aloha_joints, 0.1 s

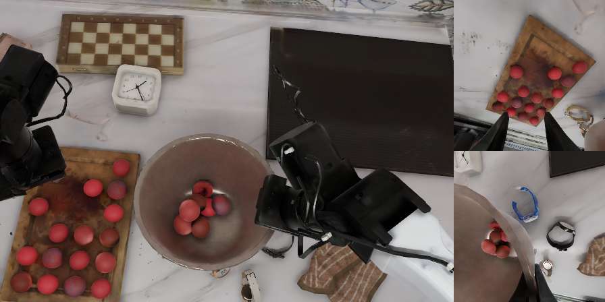R joints 33 72 59 -54 -3 47, 232 -137 160, 30 26 -92, -18 -93 -32, 8. L joints -20 94 79 -73 0 -44, 282 202 145, 4 -1 -100, 41 -91 2, 46. Camera -4 -7 863, 42 -9 -90, -4 -100 8
[-0.348, 1.634, 1.373, -1.266, 0.004, -0.770, 0.45, 0.576, 1.250, 1.024, -0.938, -0.049, 0.824, 0.08]

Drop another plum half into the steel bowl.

[-0.253, 1.691, 1.210, -1.042, 0.015, -0.675, 0.46, 0.576, 1.250, 1.024, -0.938, -0.049, 0.824, 0.00]
